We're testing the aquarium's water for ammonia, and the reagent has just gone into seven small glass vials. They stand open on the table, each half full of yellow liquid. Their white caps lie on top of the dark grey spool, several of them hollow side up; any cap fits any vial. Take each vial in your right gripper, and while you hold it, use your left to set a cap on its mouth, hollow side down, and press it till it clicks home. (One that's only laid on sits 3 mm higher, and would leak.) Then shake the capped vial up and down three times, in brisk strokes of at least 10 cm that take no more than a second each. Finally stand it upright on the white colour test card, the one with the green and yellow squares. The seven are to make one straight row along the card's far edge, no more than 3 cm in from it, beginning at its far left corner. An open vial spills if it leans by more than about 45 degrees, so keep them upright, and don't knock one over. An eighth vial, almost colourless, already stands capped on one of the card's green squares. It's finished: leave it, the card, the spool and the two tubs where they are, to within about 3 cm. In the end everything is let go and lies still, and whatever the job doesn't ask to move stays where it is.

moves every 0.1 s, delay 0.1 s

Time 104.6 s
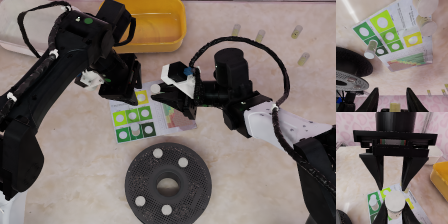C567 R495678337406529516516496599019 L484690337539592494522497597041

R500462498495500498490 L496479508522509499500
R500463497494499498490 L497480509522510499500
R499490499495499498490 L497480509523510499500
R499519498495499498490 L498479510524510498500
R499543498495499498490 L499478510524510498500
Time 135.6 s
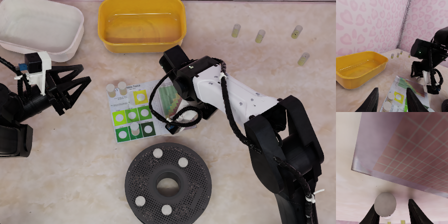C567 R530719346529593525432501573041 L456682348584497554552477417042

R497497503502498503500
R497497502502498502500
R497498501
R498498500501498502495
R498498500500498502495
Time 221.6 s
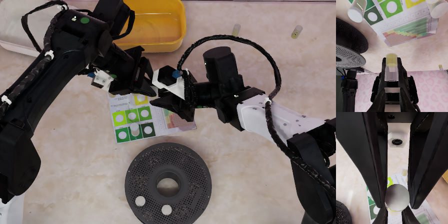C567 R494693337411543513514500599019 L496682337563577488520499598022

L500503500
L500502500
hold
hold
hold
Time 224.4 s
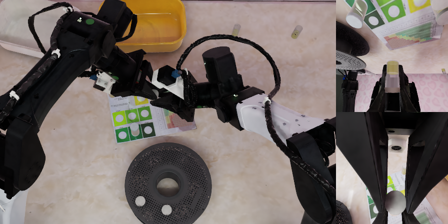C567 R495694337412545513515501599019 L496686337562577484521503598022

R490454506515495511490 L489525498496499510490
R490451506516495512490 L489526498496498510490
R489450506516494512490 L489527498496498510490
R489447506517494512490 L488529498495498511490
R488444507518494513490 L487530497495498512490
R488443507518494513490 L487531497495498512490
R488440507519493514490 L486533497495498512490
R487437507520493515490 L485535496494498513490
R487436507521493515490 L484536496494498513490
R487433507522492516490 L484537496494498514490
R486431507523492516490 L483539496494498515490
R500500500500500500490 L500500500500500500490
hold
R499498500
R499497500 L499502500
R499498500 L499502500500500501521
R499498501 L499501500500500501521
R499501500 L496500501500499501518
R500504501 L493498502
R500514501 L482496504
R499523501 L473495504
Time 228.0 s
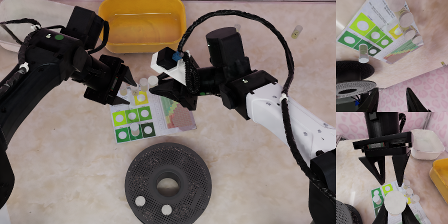C567 R494681337412545513515501599019 L481688337557582504538470587041

R499545501 L494481512526507500500
R499543502503500502490 L494480514526507501500
R500541502503500502490 L494480514526506501500
R500511501503500502490 L493480514527506501500
R501482500503500502490 L493480513527507500500
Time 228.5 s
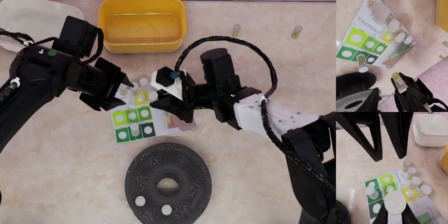C567 R494699337412546512515503599019 L479689337556581517547452574041

R501459500504500502490 L494479514527507500500
R501445499504500502490 L494478516528507500500
R501436500504500502490 L493477517528507500500
R502440497 L493476516528506500500
R503446494 L493475517528506500500
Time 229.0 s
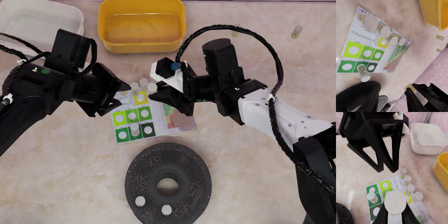C567 R494683339411544514515499599019 L477689338558577526553440560041

R504451492 L493475517529506500500
R504452491 L493475517529506500500
R504480492 L493475517529506500500
R504508492 L493474517530507500500
R504532492 L494472518530507500500
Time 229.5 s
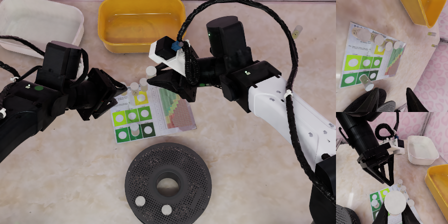C567 R494671339411544514515499599019 L475690338560572537558430542041

R503544494 L494471517530507500500
R501546498 L495470517531507500500
R500545501 L496470516530507499500
R500544502 L496469516530508499500
R500542503503500502490 L496468516531508499500
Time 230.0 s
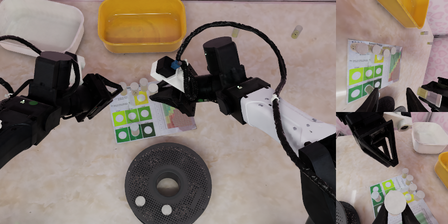C567 R494691337412546512515503599019 L472691340562563547563425520041

R500541503504500502490 L497467515531508499500
R500512501503500502490 L497467513531508499500
R501482500503500502490 L497465514532509499500
R501459500504500502490 L497465514532509499500
R502445500504500502490 L497465514532509499500
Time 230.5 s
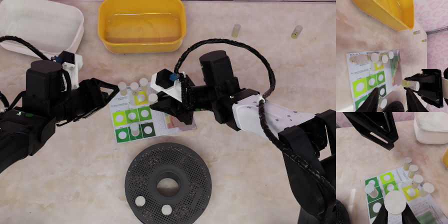C567 R494698337412546512515504599019 L470691341565555552564423500041

R502437500504500502490 L497465513532509499500
R502440498 L497467512532508499500
R504446495 L497469511531508500500
R505451492 L497472511531508500500
R505452491 L496474511530509500500
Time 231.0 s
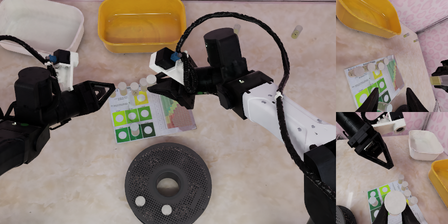C567 R493675339411544514515499599019 L468689342571540558563426474041

R504480492 L496476509530509501500
R504508492 L496475508530509501500
R504532493 L497473507531509501500
R503543494 L496473507531508501500
R501545499 L496474507531508501500
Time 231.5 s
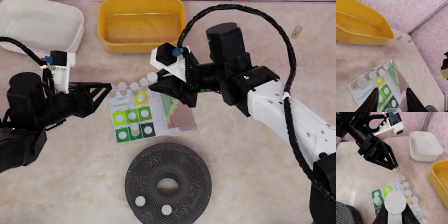C567 R494677337412545513515502599019 L466689343575530559560434456041

R500545501 L495474506530508501500
R500545502503500502490 L495474505531508501500
R500543502504500502490 L495474504531508501500
R500541502504500502490 L495475503531508501500
R500513502504500502490 L495475503533509502500
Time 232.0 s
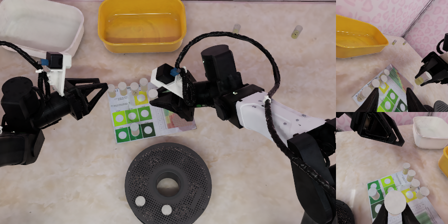C567 R494698337412546512515503599019 L464689345581516557555447436041

R501485502504500502490 L493475502536510502500
R505473512504498502490 L493474502536510503500
R508471522504496502490 L493472502536510503500
R511480531504494503490 L496468503531507502500
R515500531502493502490 L498469502525505502500
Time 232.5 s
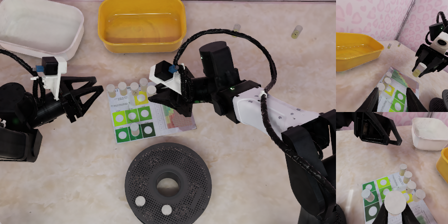C567 R494690346410543513513496599019 L462688345586504550548464420041

R516526525497492500490 L500473501519502501500
R513535519495491499490 L499476502516501501500
R510532517497491500490 L498479504514500501500
R508527517499491501490 L498481504512500501500
R504526510499491502490 L498484504510499501500
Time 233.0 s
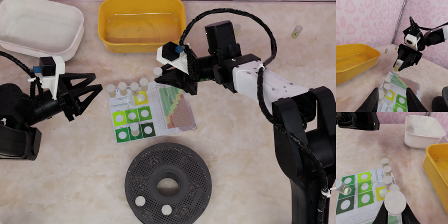C567 R497701357411545506506498600019 L462685345587500549547472416041

R500527503499492502490 L498489502507499500500
R500522496498494502490 L498492501504499500500
R500518494498496502490 L498495501
R498513495499497502490 L499497501
R497509496499497502490 L500498501
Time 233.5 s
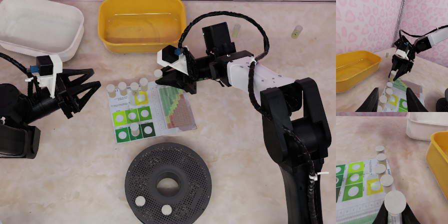C567 R497711359411545502502499600019 L461683345587497549547477415041

R496509497500498503490 L500498500
R496508497500498503490
R496506496500498503490
R497508495499498502490
R497510494498498502490
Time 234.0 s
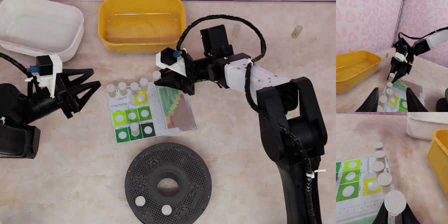C567 R496713360410544503501496600019 L461682345587497549547477415041

R497511494497498502490
R497511494497498502490
R498508494497499502490
R499504495498499502490
R499501495498499502490
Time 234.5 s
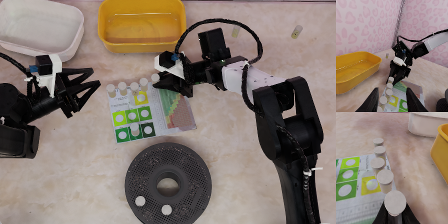C567 R495715360410544502500496600019 L461682345587497549547478415041

R500502494497499502490
R500502494497499501490
R500503494497499501490
R500503494497499501490
R501503494497499501490
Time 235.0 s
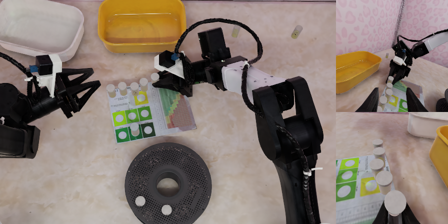C567 R495715360410544502500496600019 L461682345587497549547477415041

R500503495
R501503496
R500502498
R500502499
hold
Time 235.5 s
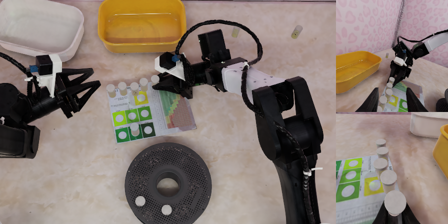C567 R495716358410543500500498600019 L461682345587497549547477415041

hold
R500500500500500500538
R500500500500500500537
R500500501500500500528
R500500501
R503492500
